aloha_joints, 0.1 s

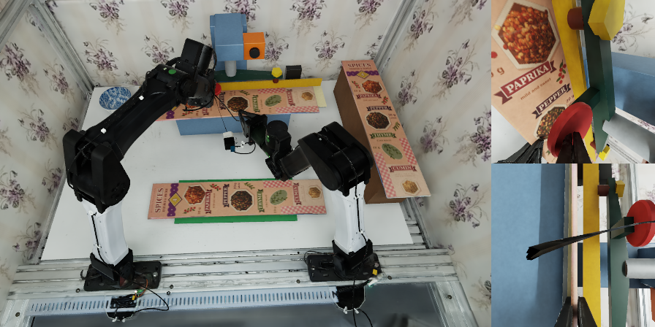R joints 28 121 50 69 -4 -89, 459 -38 145, 84 54 -2, 3 0 100, 4. L joints -30 115 110 -42 -10 -103, 481 57 238, 67 -18 -72, 70 -16 69, 0. Camera -145 -25 840, 52 -2 -86, -4 -100 0
[-0.531, 2.007, 1.921, -0.739, -0.175, -1.793, 0.00, 0.483, 2.107, 0.872, 1.198, -0.071, -1.553, 0.04]

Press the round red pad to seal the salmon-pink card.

[-0.533, 2.041, 1.805, -0.611, -0.175, -1.794, 0.00, 0.480, 2.130, 0.880, 1.201, -0.047, -1.536, 0.00]
